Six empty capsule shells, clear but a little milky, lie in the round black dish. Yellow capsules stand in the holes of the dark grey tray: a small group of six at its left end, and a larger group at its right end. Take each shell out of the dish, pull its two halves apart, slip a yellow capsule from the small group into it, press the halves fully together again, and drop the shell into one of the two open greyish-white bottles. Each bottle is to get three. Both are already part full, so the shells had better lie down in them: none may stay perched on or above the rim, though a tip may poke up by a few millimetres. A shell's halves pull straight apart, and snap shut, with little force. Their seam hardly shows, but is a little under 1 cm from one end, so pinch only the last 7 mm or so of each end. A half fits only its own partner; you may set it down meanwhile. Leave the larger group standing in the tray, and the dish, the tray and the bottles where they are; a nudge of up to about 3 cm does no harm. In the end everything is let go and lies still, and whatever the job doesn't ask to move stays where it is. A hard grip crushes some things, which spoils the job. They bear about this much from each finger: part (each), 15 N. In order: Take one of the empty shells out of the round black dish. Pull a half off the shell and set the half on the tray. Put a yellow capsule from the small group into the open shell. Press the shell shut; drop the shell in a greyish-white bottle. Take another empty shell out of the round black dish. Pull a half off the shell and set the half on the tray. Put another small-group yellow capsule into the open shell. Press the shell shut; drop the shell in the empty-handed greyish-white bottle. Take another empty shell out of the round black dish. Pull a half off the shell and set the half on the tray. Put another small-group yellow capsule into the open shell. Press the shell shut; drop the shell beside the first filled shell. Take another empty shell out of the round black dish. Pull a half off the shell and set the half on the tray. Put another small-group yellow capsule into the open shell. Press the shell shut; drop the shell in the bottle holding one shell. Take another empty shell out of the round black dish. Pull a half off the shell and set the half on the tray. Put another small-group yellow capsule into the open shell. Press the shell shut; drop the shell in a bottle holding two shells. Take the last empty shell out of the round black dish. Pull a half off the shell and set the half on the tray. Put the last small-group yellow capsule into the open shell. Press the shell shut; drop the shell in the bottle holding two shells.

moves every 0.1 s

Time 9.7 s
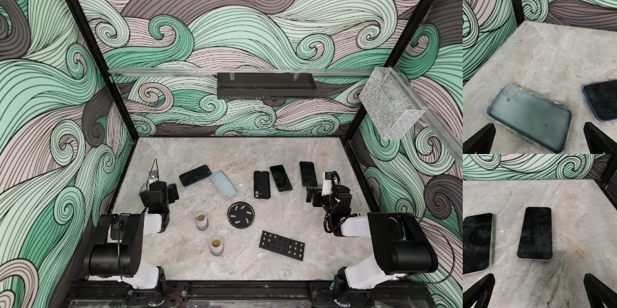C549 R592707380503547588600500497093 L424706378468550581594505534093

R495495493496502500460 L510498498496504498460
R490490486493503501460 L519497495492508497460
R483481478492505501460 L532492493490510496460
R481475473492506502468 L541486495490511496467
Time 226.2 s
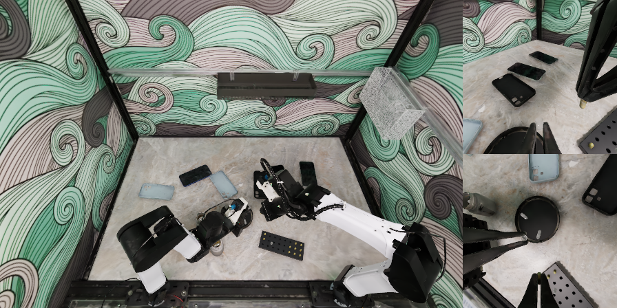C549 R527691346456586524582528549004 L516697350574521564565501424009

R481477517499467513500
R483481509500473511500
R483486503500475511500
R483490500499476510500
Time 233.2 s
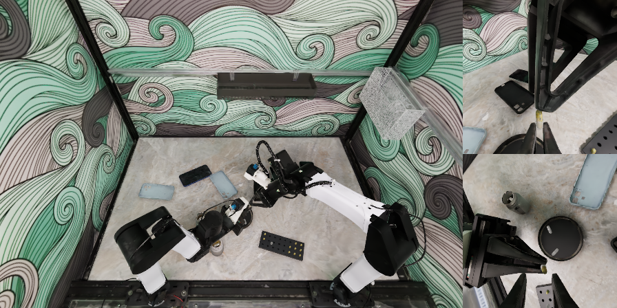C549 R519686351438578504553538576027 L516694350575518564564506424009

R523495494505521497500 L498513499494500501500
R522505492504524495500 L499513499494500501500
R517511492504527495500 L499513499495500501500
R513512492504528495500 L499513498496500502500
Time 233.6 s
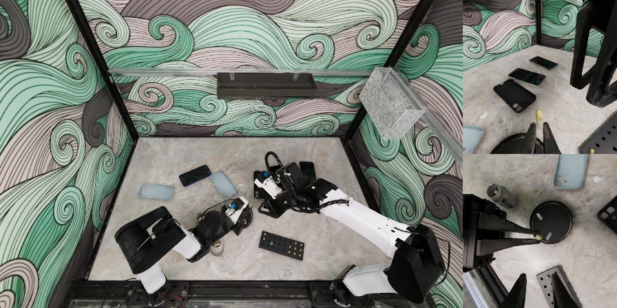C549 R527687343446582519570531564027 L516694350574518564565503424009

R512512494504529495500 L498512499496500502500
R511511495505530496500 L498510499497500502500
R511512496505531496500 L498509499497500502500
R512513495505532496500 L499508498498500502500
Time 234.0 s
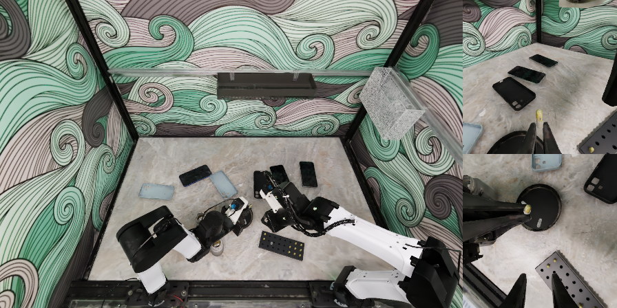C549 R530693336459586530585523548027 L516695350574519564565502424009

R512512496504533496500 L499507498
R512512495504533496500 L499506499
R513513495504534496500 L498504499
R516516493503534495500 L499503499
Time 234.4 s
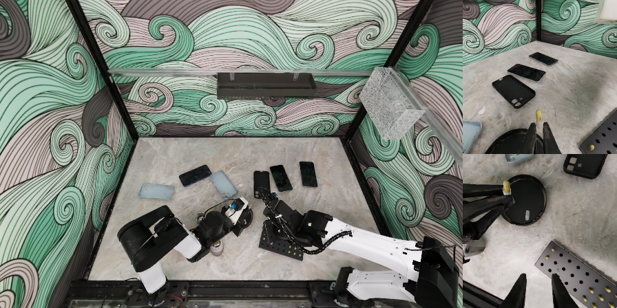C549 R531698331473587540595518526027 L516697350574521564565502424009

R518520493502534494500 L499502499
R519524493501534493500
R518528494500534493500
R517528496500534493500
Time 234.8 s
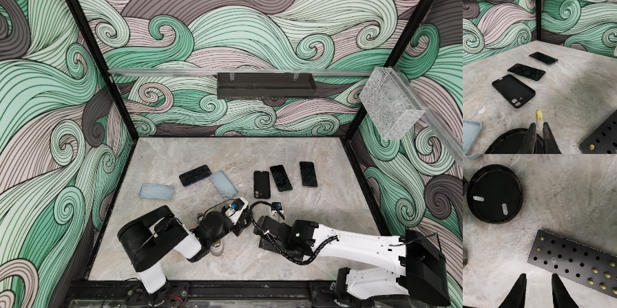C549 R534705326491590543599511499027 L516697350574521564565502424009

R514529500500533493500
R511525504501530494500
R505515507502524497500
R502509508504516499500
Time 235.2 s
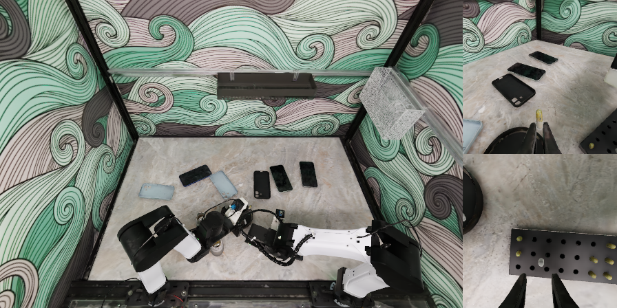C549 R537714325507592539597503475027 L516697350574521564565502424009

R501507508505510500500
R501509507505507499500
R501508506505505499500
R504509505504504497500
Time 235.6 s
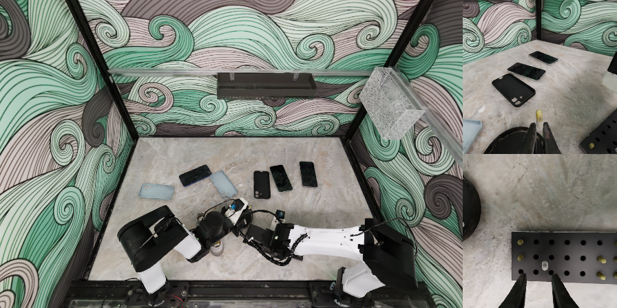C549 R536716325508591540595505470027 L516697350574521564565502424009

R506510505503503496500
R507511504503502495500
R508511504502502494500
R508510504502502494500
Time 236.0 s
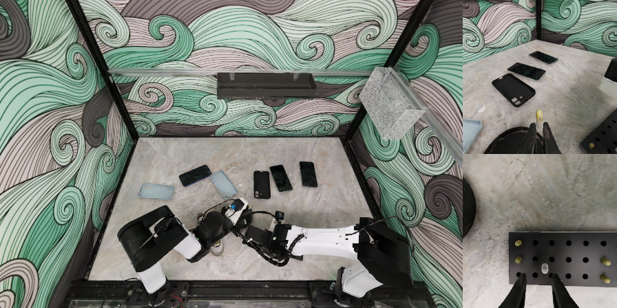C549 R536718325509591539595504470027 L516697350574521564565502424009

R507508504503502494500
R507507504503502495500
R506505505503502496500
R506503505503502496500
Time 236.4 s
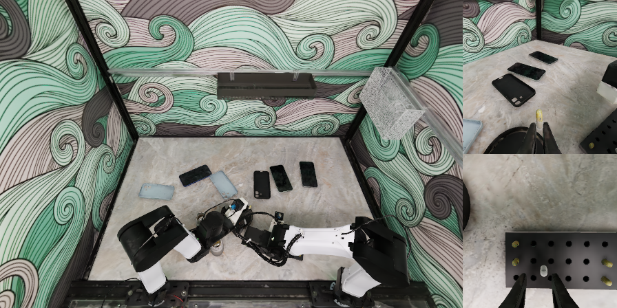C549 R536719325510592539595502470027 L516697350574521564565502424009

R506503504503502496500
R507503504503502496500
R507503504503502496500
R506502504503502497500
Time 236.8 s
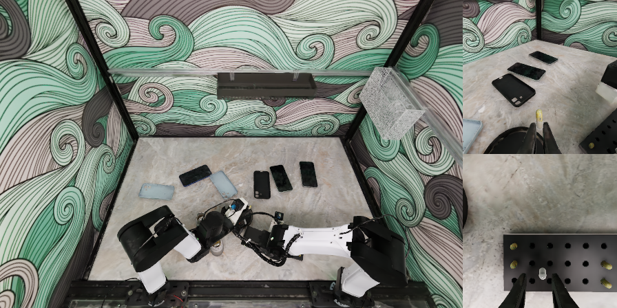C549 R537720326512591540595501470027 L516697350574521564565502424009

R505501503502502498500
R503501501
R502501500
R502501499
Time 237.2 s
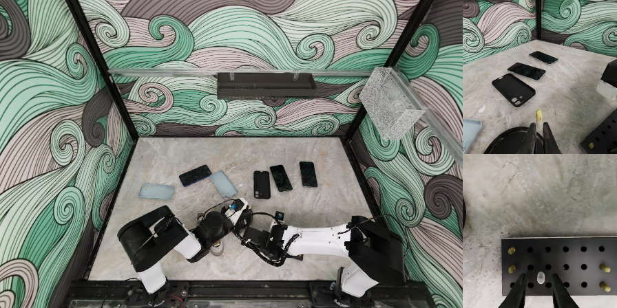C549 R537720326513590541595500468027 L516697350574521564565502424009

R502501499
hold
hold
hold
hold
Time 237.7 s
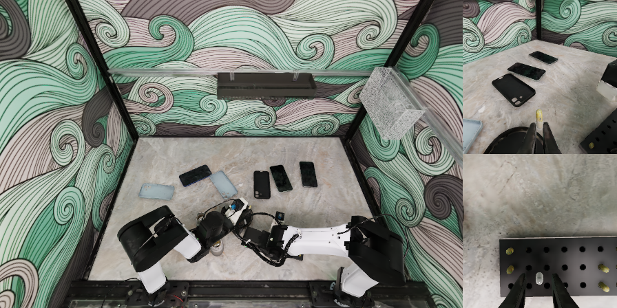C549 R538720326514590541595500468027 L516697350574521564565502424009

R500500500500499500481
R499499500500499500481
R499499500500499500491
hold
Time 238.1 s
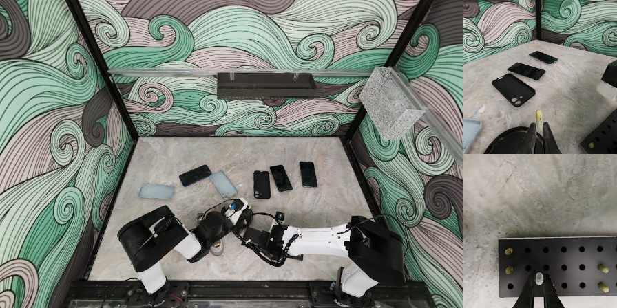C549 R538720326514590541595500468010 L516697350574521564565502424009

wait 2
R497495501501500502500
R496491501502500504500
R494487502502500505500
R493483503503500507500
R491475502503491507500
R490468502504483507500
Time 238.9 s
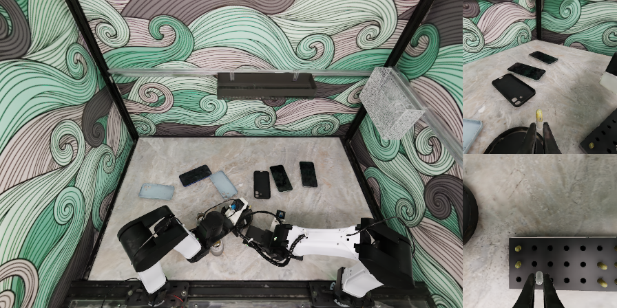C549 R536715327508590544596506471010 L516697350574521564565502424009

R490463501504477507500
R491464500503474506500
R489468501502472506500
R488470503501471506500
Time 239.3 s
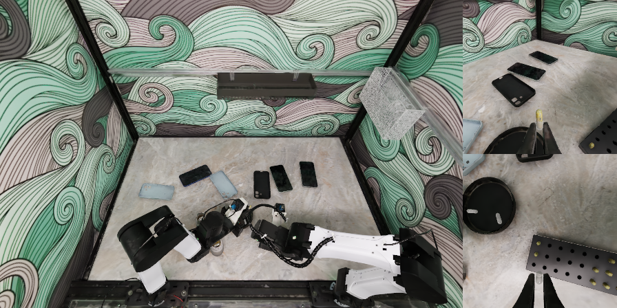C549 R535704328491587548599513494010 L516697350574521564565502424009

R486472508500470507500
R482472512500468508500
R478472517500467509500
R473470520500466511500
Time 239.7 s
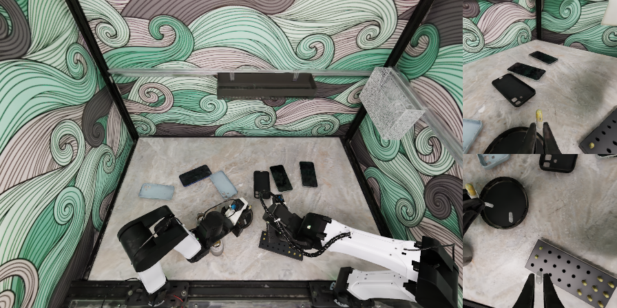C549 R536699331481588543598514515010 L516697350574521564565502424009

R468466523501465514500
R466464525502464516500
R466468526501464516500
R467470526501463515500
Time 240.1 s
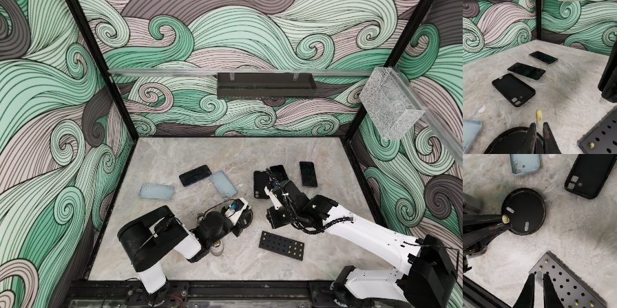C549 R533693342463587532588523541010 L516697350574521564565502424009

R466470526500463516500
R467470523500464516500
R472475513500471514500
R474481507500474513500
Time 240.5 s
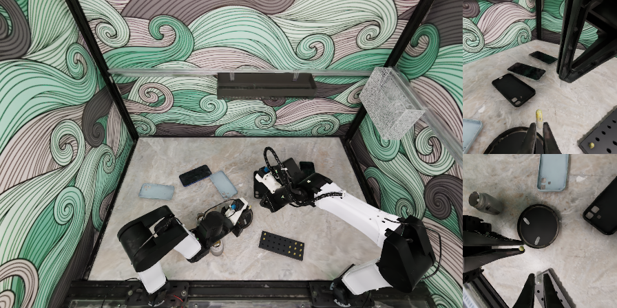C549 R527689351450584519573530561010 L516697350574521564565502424009

R475485503499476512500
R476487506499478512500
R479487506499482511500
R482489501500487510500
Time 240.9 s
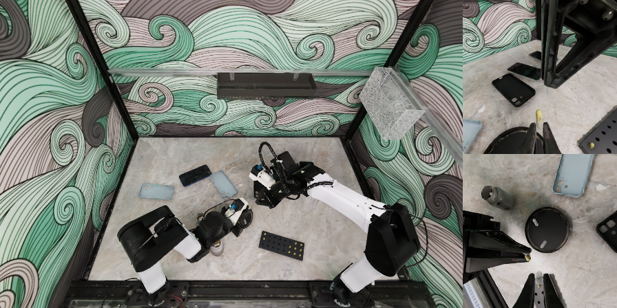C549 R524689353445583508562534571010 L516697350574521564565502424009

R483490498501491509500
R483491497501493509500
R483493497500495509500
R483495498500495508500
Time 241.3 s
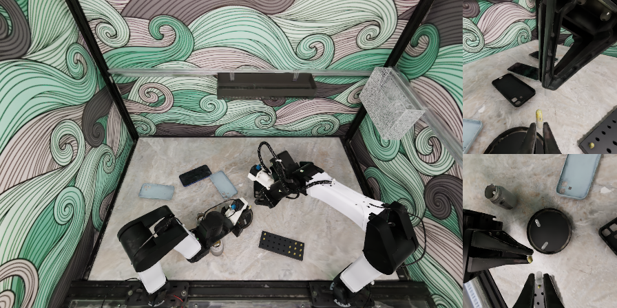C549 R523689353444582507559534573010 L516697350574521564565502424009

R483497497500496508500
R484497497500496508500
R486496498500497508500
R487493499500497508500
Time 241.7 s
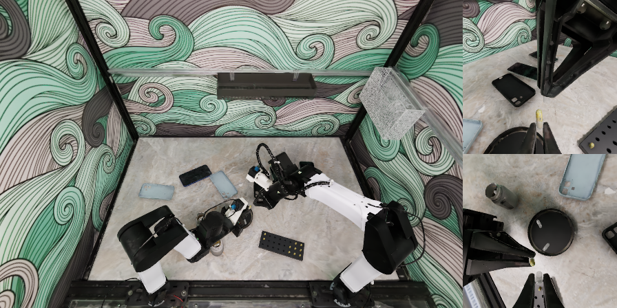C549 R522691352443582506558534574010 L516697350574521564565502424009

R488492500500497508500
R488493499499497508500
R488493499499497508500
R489494499499497507500
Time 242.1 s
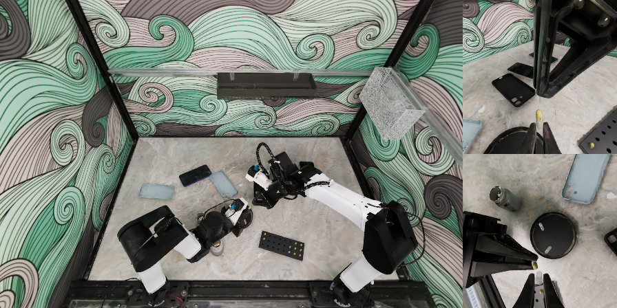C549 R520690352441580506556536575010 L516697350574521564565502424009

R492496499499498505500
R495497499499499503500
R498498499
hold
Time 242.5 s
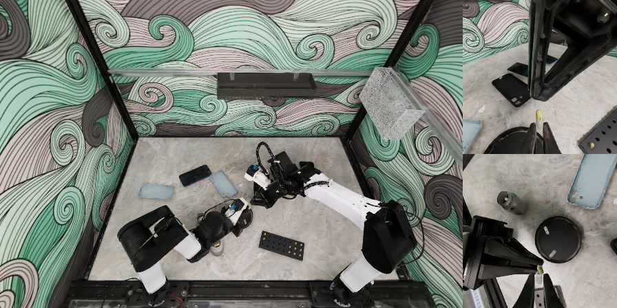C549 R519689352437578504553539575010 L516697350574521564565502424009

hold
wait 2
L500498500499500498500
L501496501497499495500
L501494501498499494500
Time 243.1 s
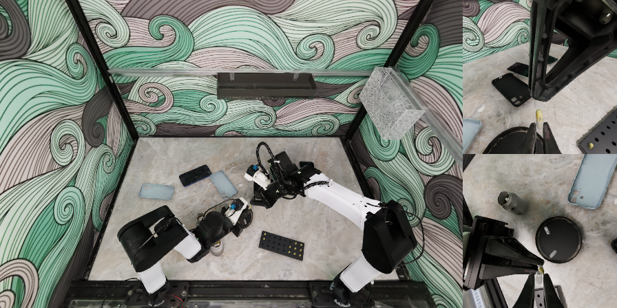C549 R518689352437578504553539575010 L516697350574521564565500424009

L502491501500499494500
L502489501502500494500
L502488502503500495500
L501491501502500496500
